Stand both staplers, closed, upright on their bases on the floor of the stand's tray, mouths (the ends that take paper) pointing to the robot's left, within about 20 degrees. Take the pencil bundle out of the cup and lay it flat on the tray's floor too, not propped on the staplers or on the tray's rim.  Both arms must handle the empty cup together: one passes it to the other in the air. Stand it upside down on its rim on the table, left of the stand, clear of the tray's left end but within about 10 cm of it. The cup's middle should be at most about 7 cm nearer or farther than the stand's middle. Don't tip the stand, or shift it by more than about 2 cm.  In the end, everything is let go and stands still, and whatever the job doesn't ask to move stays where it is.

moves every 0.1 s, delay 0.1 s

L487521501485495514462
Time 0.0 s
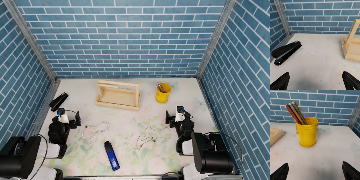C550 R556697374494519598600493507093 L400697372491520598600501509092

L473542501470490528462
L461540508463487538480
L454531512460486542500
L451523512458486542500
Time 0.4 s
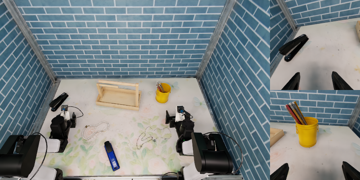C550 R556697374494519598600493507093 L394704375477536590596526514055

L451519510457486542500
L453518509455485541500
L455517508454485541500
L460513510457485540500
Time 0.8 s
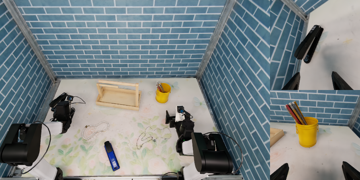C550 R556697374494519598600493507093 L381706385449550570576564509055

L465508511459485538500
L471506515467488533500
L475504519473490528500
L475504512482492519500
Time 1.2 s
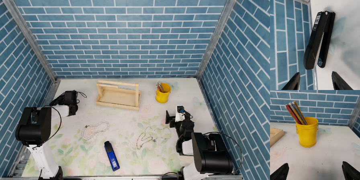C550 R556697374494519598600493507093 L371709394425549545551586491055

L476503508489494512500
L482501500494495508500
L486499497496496505500
L491499498498497504500
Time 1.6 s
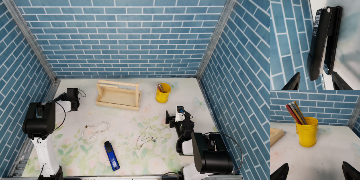C550 R556697374494519598600493507093 L367710398419544538541590484055

L494499499499498503500
L495499499499497503500
L495499499499497502500
L495500499
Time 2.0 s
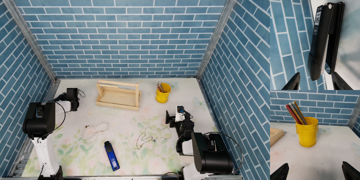C550 R556697374494519598600493507093 L366710398418543537540590483055

L496501498
L497502497
L499502498
hold
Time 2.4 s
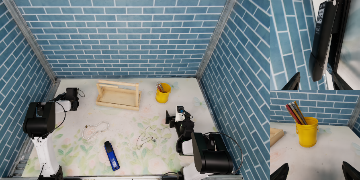C550 R556697374494519598600493507093 L365710398416542535539591483055

hold
hold
hold
L495502503
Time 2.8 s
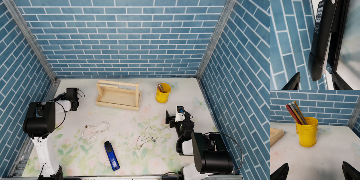C550 R556697374494519598600493507093 L365710397416543534539590482055

L489504504501499500500
L490504504
L494502504
L500499505
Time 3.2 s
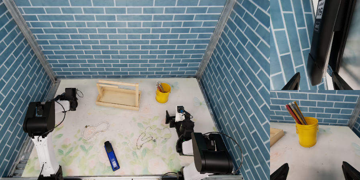C550 R556697374494519598600493507093 L362712397416543532539590483055

L502497505
L502498505
L502498504
L502499504
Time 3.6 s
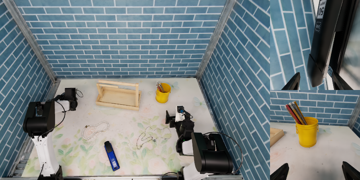C550 R556697374494519598600493507093 L361711397415542532539591484055

L502500503
L502500502
L502501501
L501501501
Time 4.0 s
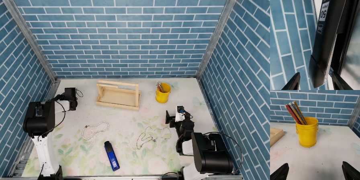C550 R556697374494519598600493507093 L361711398415542533539591484055

hold
hold
hold
hold
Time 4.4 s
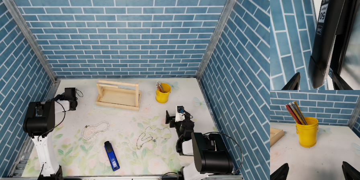C550 R556697374494519598600493507093 L362711398416542534539591484055

L497502502
L493504505
L490506505
L487507505
L487505503
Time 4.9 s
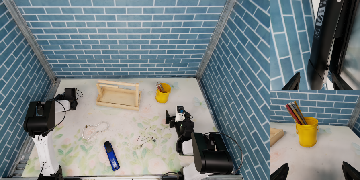C550 R556697374494519598600493507093 L361713399416543534539590483055

L489503503
L492501503
L493500503
L495501502
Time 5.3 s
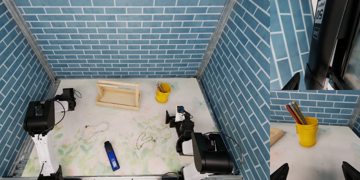C550 R556697374494519598600493507093 L358714400416543534539590483055

L496501502
L496500501
L496500501
L496500500
